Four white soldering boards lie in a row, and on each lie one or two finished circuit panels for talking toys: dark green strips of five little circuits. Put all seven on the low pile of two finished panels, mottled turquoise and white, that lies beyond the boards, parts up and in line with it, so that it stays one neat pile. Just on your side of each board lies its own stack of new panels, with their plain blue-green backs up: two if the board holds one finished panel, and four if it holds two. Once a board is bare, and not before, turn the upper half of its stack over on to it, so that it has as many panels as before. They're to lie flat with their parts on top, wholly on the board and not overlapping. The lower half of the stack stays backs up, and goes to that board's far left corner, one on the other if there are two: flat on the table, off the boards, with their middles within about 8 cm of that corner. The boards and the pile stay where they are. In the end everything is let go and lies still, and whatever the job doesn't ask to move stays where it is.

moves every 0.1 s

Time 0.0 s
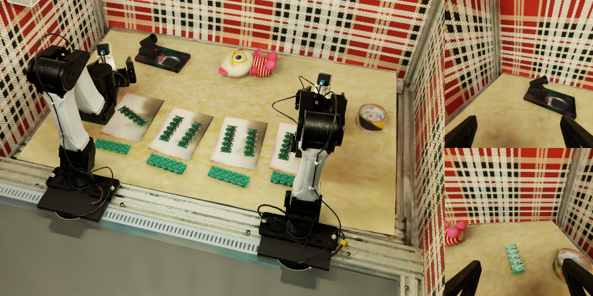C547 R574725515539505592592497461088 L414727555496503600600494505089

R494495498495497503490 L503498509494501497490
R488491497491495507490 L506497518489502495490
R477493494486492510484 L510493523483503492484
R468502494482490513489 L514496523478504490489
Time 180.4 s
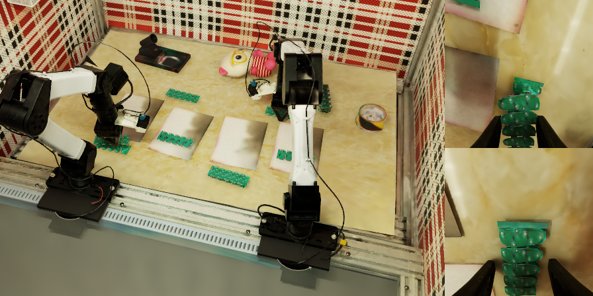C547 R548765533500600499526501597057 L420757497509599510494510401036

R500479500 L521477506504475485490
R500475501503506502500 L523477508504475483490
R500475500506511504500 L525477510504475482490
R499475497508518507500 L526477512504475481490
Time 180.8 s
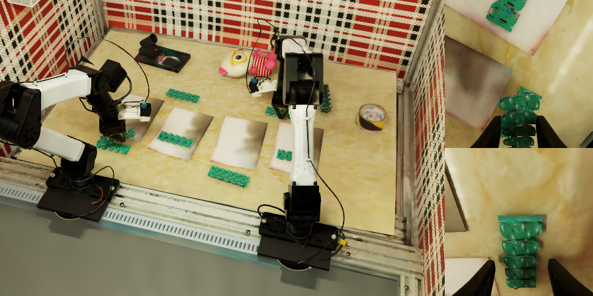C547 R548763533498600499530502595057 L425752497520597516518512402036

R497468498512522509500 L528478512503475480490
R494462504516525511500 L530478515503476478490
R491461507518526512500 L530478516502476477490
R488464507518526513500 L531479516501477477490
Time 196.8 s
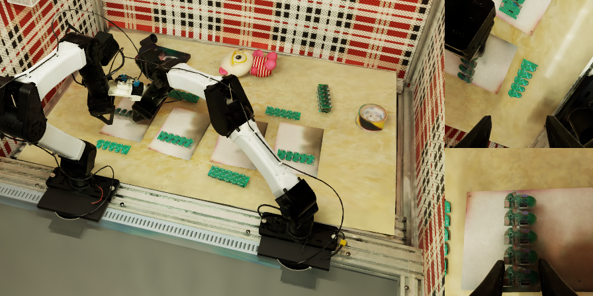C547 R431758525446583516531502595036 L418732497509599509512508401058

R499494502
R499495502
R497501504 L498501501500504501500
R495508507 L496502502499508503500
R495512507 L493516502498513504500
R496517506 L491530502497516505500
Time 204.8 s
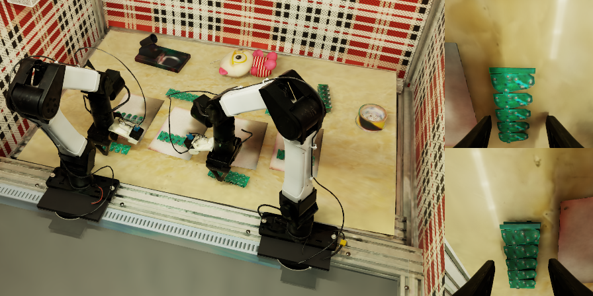C547 R500760468501600500538500592058 L413765497499600499473499404058

R496512503 L503509505
R497512502 L503510504
R497510502 L502507504
R497507502 L502504504
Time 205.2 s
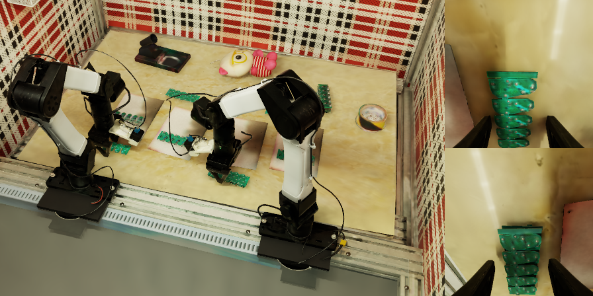C547 R500762468501600500538500592058 L413766497499600499473499404058

R497506502500499500495 L502504504
R497505502500499500495 L503504504
R497505501500499500494 L503504504
R498504501 L502504504
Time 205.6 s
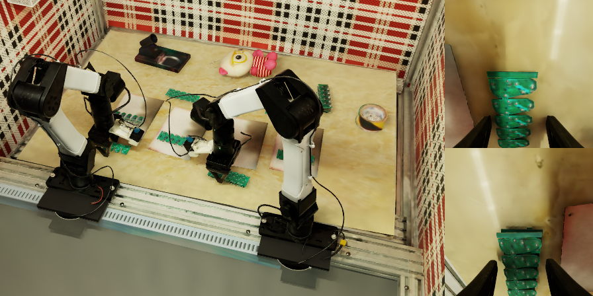C547 R499763468501600500538500592051 L413766497499600499473499404058

R498502501500499500495 L502504504
L502504504
L503504504
L503504504
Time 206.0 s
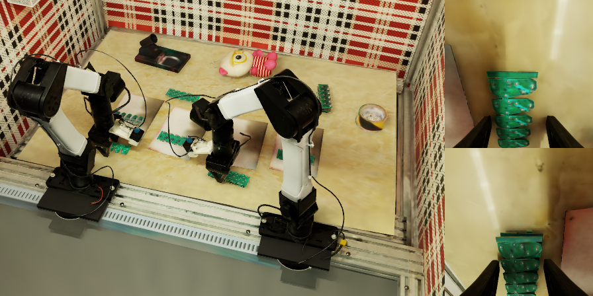C547 R499764468500600500538500593048 L413766497499600499473499404058

L502504504
L502504504
L502504504
L503504504
L503504504
L502504504
L502504504
L502504504
L503504504
L503504504
L502504504
L502504504
L502504504
R500500500500501500494 L502502503501502500492
R500500500500501500494 L501501501501502500492
R500500500500501500493 L501501500501502500489
R500500500500501500495 L500501500500502500493
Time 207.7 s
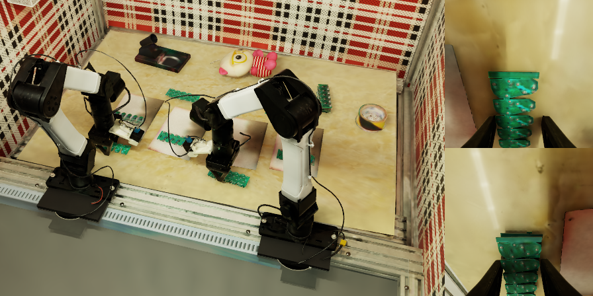C547 R499764468500600500537500593040 L413766497499600500473500404048

R500500500500501500493 L500501500500502500492
R501500500500501500495 L501501500500502500495
R501500500500501500491 L501501500500502500493
R500500500500500500492 L501501500500501500495
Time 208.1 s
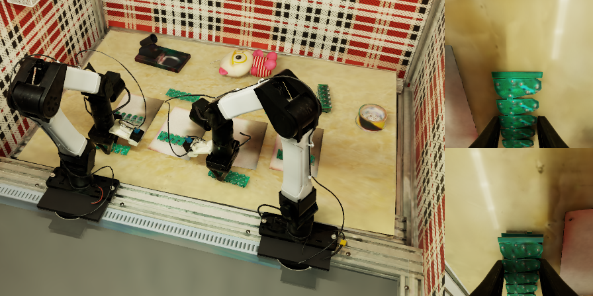C547 R499764468500600500537500593036 L413766497499600500472500404038

R501500500500500500492 L500501500500501500492
L500501500500501500493
L500501500500501500494
L501501500500500500494
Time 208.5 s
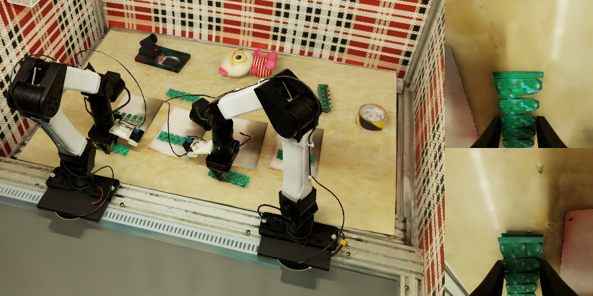C547 R499764468500600500537500593036 L413766497499600500471500404037

L501489505500500500504
L501477511
L502472525
L502473537
L501479540
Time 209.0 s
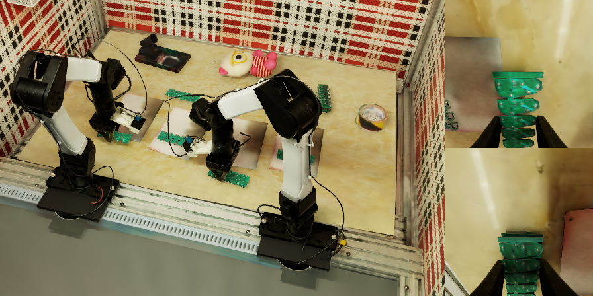C547 R499764468500600500537500593036 L414760506500600502471501404037

L499487526
L500489527
L501490531
L502489542
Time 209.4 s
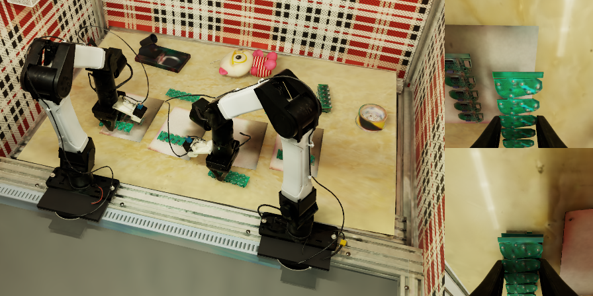C547 R499764468500600500537500593036 L415758516499600500471500404037

L501490533
L500491532
L500493533
L501493543
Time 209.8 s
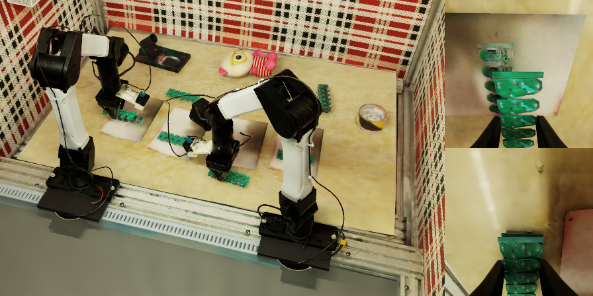C547 R499764468500600500537500593036 L416756527499600500471500404037

L501494532
L500494530
L500494531
L500495542
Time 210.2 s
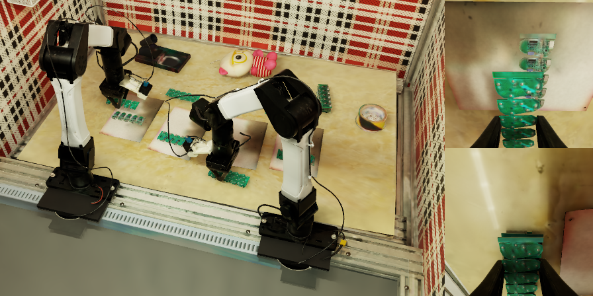C547 R499764468500600500537500593036 L417756539499600501471501404037

L500496531
L499496529499500501500
L499496530
L500497541
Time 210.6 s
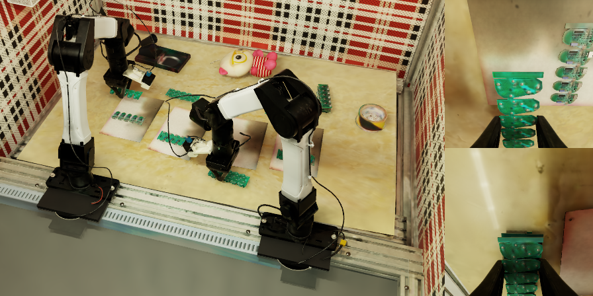C547 R499764468500600500537500593036 L418755551500600502470502405037

L498499529
L497500526
L497500528496500501500
L498500539
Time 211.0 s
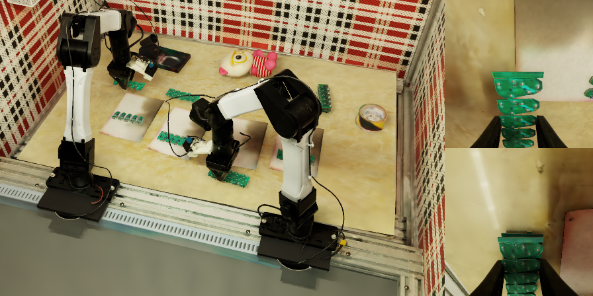C547 R499764468500600500537500593036 L419756563500600502469502405037

L497501528
L497506517497499501500
L497508512496499501500
L498510517497499501500
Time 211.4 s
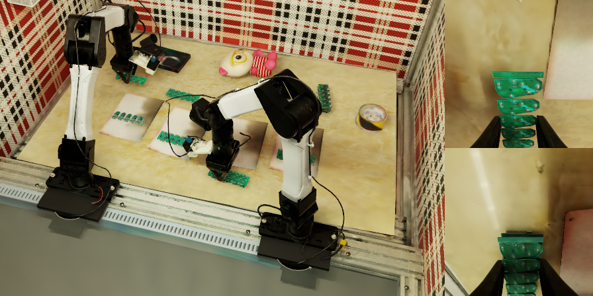C547 R499764468500600500537500593036 L419758571499600502469502405037

L497509514
L496510505
L495509500
L495510500
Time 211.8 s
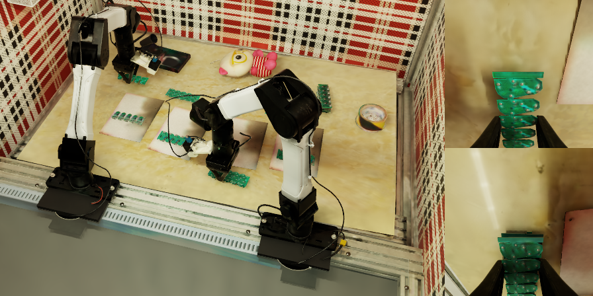C547 R499764468500600500537500593036 L420760573499600501469501405037

L496510500
L496513500
L496514500
L496514500
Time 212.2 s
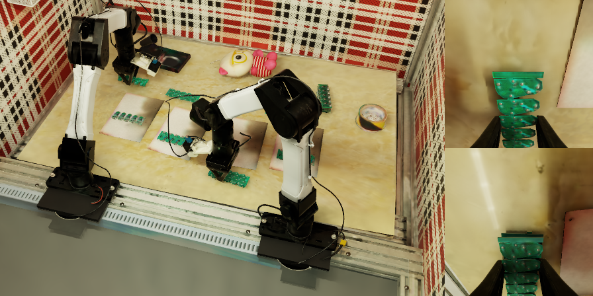C547 R499764468500600500537500593036 L420762573499600500469500405037

L496513501
L496513502
L496511502
L496509502
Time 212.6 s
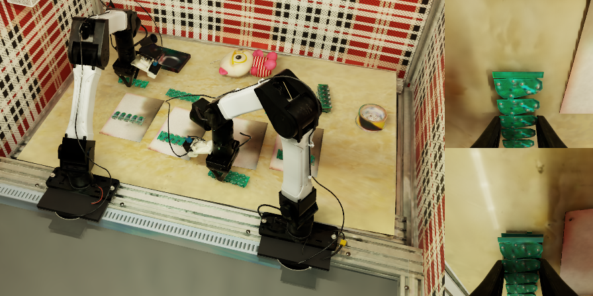C547 R499764468500600500537500593036 L420764573499600501469500405037

L496507501
L496506501
L496506501
L496506501
L496505501
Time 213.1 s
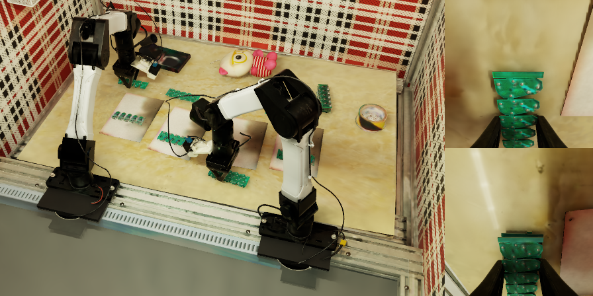C547 R499764468500600500537500593036 L419766573499600500470499405037

L497503501
L499500502
L500498502
L500498501
L500498502
L500498501
L500498501
L500498501
L500498501
L500498501
L500498501
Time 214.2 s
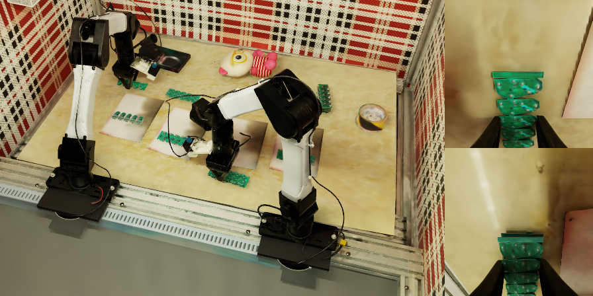C547 R499764468500600500537500593036 L418766573499600499470499405037

R500491500500502502490 L500498501501500500524
R500482500501503504490 L500498501501501500524
R499475502502506511490 L500498501501500500515
R498472505503509517490
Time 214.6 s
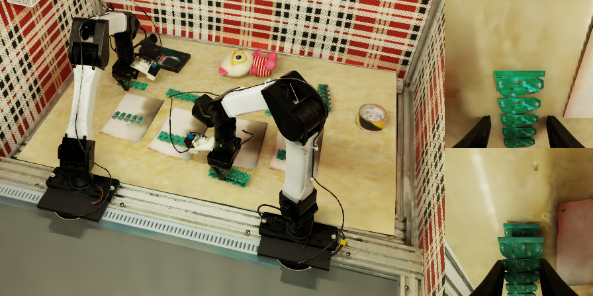C547 R500759468496600502540500592036 L418766573499600500470499405059

R497473507503510522490 L500498500
R494475508504510525490 L500497500
R490475511504509527490 L500488500
R486474514506508529490 L500478500
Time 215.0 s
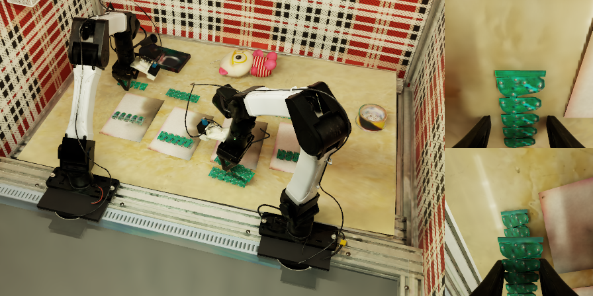C547 R503752469477597507550506586036 L418766574499600500470500405059

R484472518507507530490 L501470498503497496500
R483471520508506531490 L502465495506494492500
R482469522509505532490 L507463485509490486500
R482467524510504532490 L513462482511487482500
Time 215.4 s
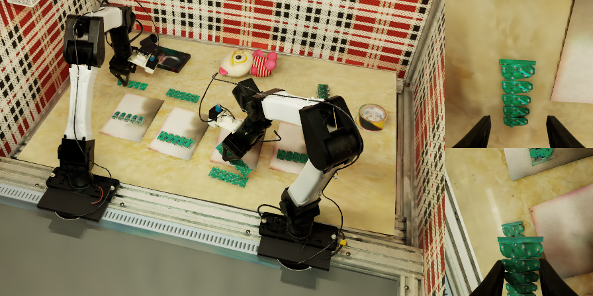C547 R503746473455588515556515582036 L418757570504600505475506403059

R482466525511502532490 L521466481513487478500
R482463527513501532490 L527470485514487476500
R482462528514500533490 L530476483513488474500
R482460528516498533490 L531477484513488472500
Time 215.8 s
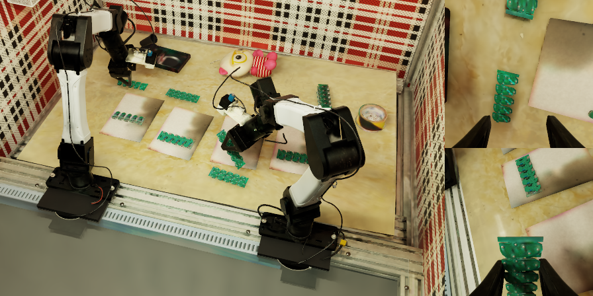C547 R502741478436572524556523579036 L424750561521596517490519402059

R483457529518497532490 L533477483512489471500
R483455530520495532490 L534476483511491470500
R484452531522494531490 L535475484510492469500
R485451532524493530490 L536475483509494468500
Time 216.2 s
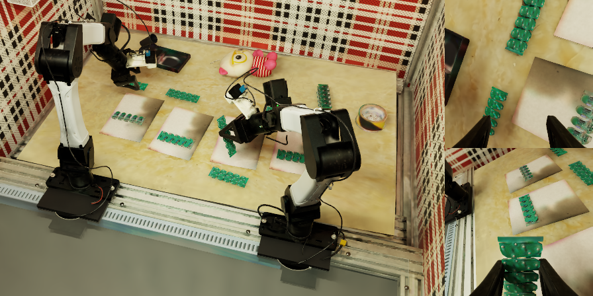C547 R499734485420550533551528582036 L431746552542587527506527404059

R485452532525491528490 L537475480507496468500
R486451532526490526490 L539474479506498467500
R486449532528488524490 L539473478505500467500
R487447531531487522490 L539473476504502467500
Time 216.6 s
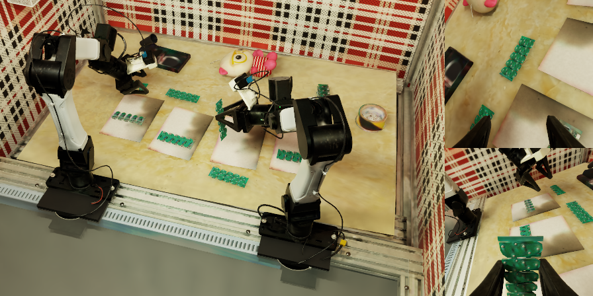C547 R496727495410525535541525588036 L439742543562572532518526405059

R483452527531487519490 L540472475503504467500
R480453524532488516490 L540471473502506467500
R484456516528491512490 L540471472501509468500
R490461509522493508490 L539470471500511469500
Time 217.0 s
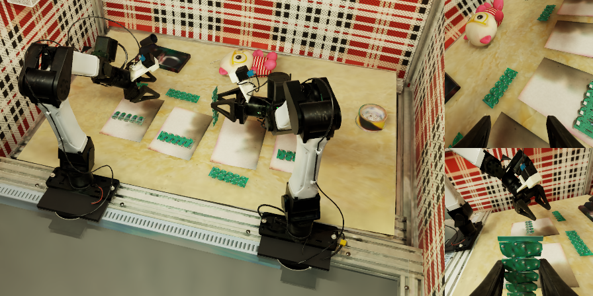C547 R493722502405508531532514594036 L449738533580553528522518404059

R494469502517495505490 L539470470499513470500
R495476502513496504490 L538469468498514471500
R496482502510497503490 L538469467498516472500
R496484502509497502490 L537468466498518473500
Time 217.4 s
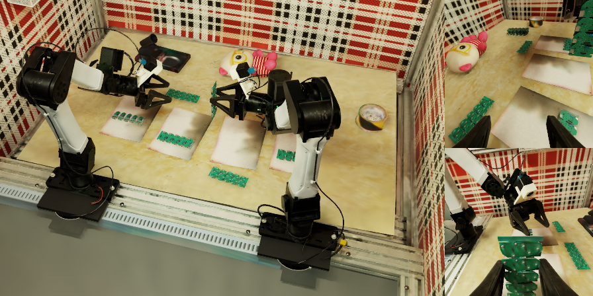C547 R492717502404503530530508595036 L461734523593533516514508401059

R496488502507498502490 L536469466498520475500
R497492501505498501490 L534473466497521478500
R499497501 L524478475498516483500
L521479477500515486500
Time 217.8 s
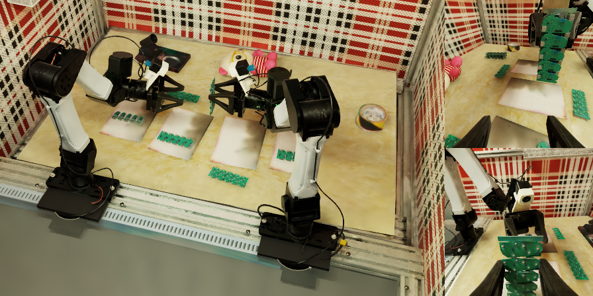C547 R491714502404500527527503596036 L471729515599516499499500400059

L518481479500514488500
L518485478500514490500
L516488480500513491500
R501502501 L513488484501511493500
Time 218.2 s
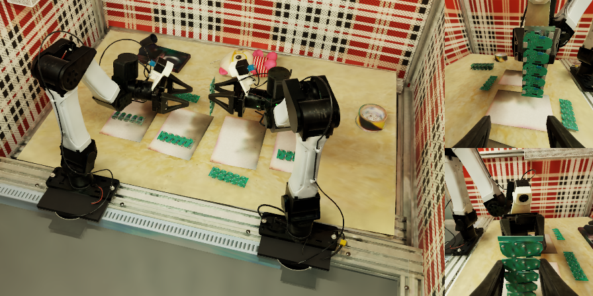C547 R491714502404500527527503596036 L477727510599508487487497401059

L511490488502509494500
L510490490502508494500
L510491493502507495500
L510492493502507495500
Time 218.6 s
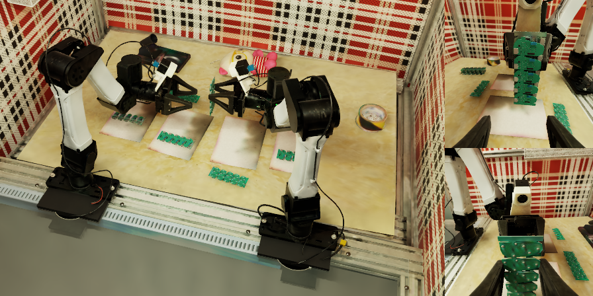C547 R491714502404500527527503596036 L480726507598505481481495402059

L510491493503507495500
L508492494503506496500
L505493495503505497500
L503494496503504497500
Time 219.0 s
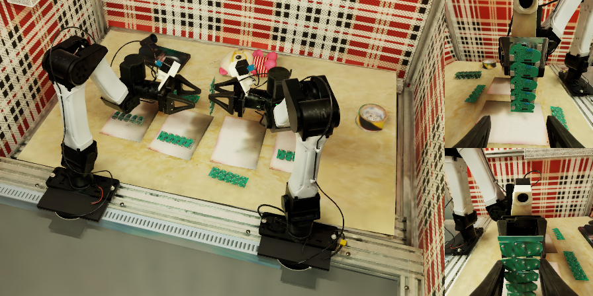C547 R491714502404500527527503596036 L482725506597503477477496403059

L502495497503503497500
L501497497503503498500
L501497497503502498500
L501497497503502498500
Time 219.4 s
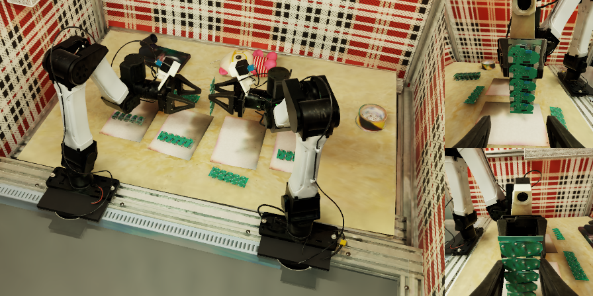C547 R491714502404500527527503596036 L482724506597502476476496403059

L501497498502502498500
L501498498
hold
hold
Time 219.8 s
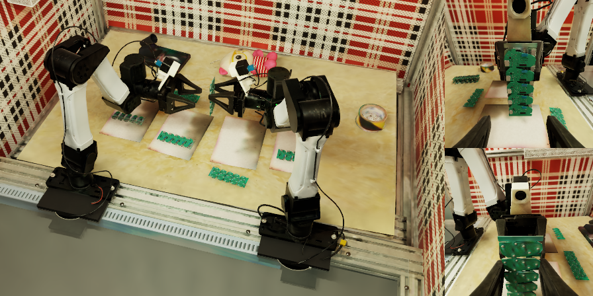C547 R491715502404500527527503596036 L482724505597501474474499403059

hold
hold
hold
L509504497
L516507494498499500500
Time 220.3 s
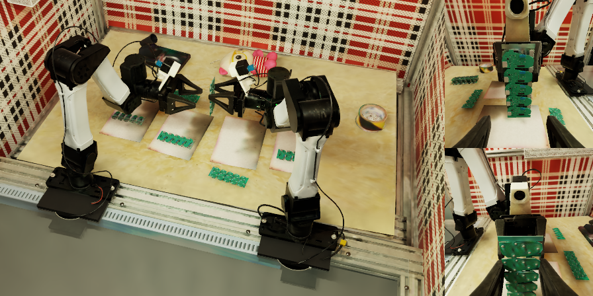C547 R491715502404500527527503596036 L483724504596501473473498404059

L521509494
L515505500499497500500
L513500504500496500500
L512498505501496499500
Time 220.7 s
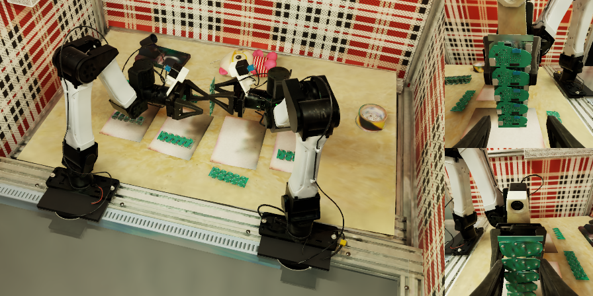C547 R491715502404500527527503596036 L488726501596501471471497404059

L512499504500496500500
L511501502500496500500
L509501503500496500500
L509502503500496500500
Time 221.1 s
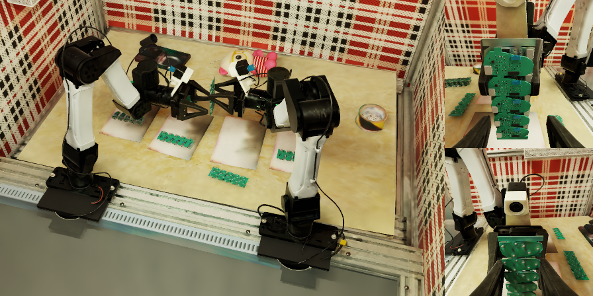C547 R491715502404500527527503596036 L491726500596501472472497404059

L510501504500497500500
L508501504500497500500
L506500505500497500500
L503501505500497500500
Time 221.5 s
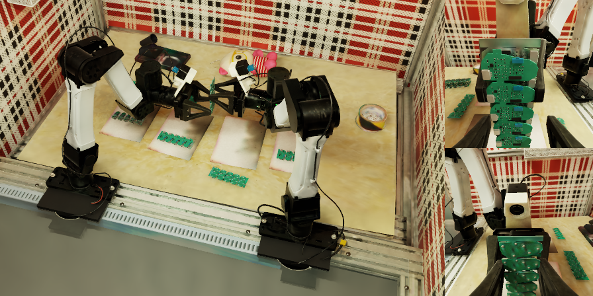C547 R491715502404500527527503596036 L494726500596500472472497404059

L502501504499497501500
L501501504
L501501504
L501500503
